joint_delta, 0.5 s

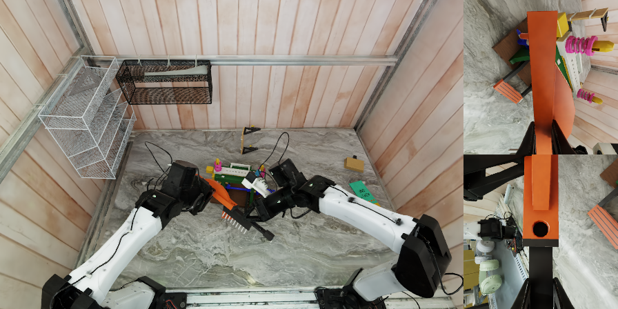R joints 41 86 65 -35 -40 17, 206 14 180, -11 77 -62, 54 -48 -69, 23. L joints -27 67 56 -35 11 -79, 285 127 193, 52 -48 -71, 52 -48 70, 16. Camera -123 71 887, 63 -2 -78, -2 -100 0

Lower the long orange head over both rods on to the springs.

R505515522499510522477 L498500500502501495484
